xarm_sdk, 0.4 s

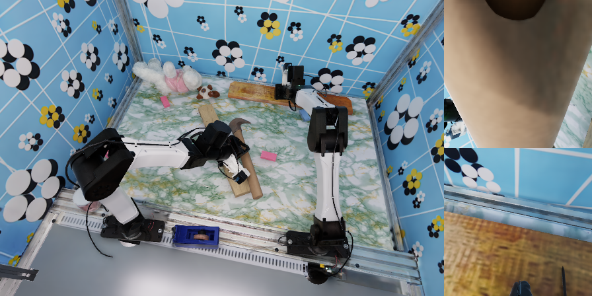R 652 -212 63, 74 11 -67, 13 -99 -1, 1. L 271 -42 126, 44 -68 -58, -18 57 -80, 35. Camera -193 13 851, 54 2 -84, 8 -100 2
right.set_servo_cartesian([652.3, -212.4, 62.8, -178.9, -48.1, 6.7])
right.set_gripper_position(9)
left.set_servo_cartesian([270.8, -41.6, 125.9, -126.0, 7.2, -152.5])
left.set_gripper_position(328)

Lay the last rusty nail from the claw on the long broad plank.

right.set_servo_cartesian([666.3, -219.9, 39.9, -180.2, -50.8, 7.2])
right.set_gripper_position(0)
left.set_servo_cartesian([273.4, 20.2, 125.6, -143.3, 9.9, -150.4])
left.set_gripper_position(116)
